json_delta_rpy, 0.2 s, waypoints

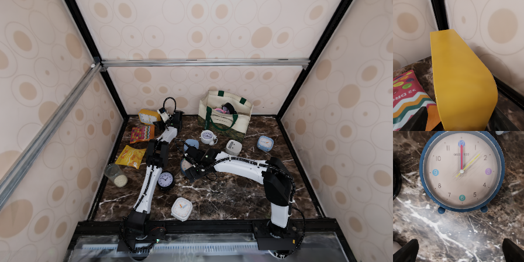R 248 47 94, 26 14 -95, 49 -87 1, 93. L 655 317 55, 51 83 -23, 83 -54 -13, 67. Camera -123 68 882, 64 -2 -77, -1 -100 1

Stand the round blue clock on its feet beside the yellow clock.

{"right": {"rotation": {"roll": 0.0, "pitch": 0.0, "yaw": 0.1}, "grip": 1.00}, "left": {"position": {"x": 2.6, "y": -2.4, "z": 5.2}, "rotation": {"roll": -0.5, "pitch": -1.4, "yaw": -0.1}, "grip": 0.72}}
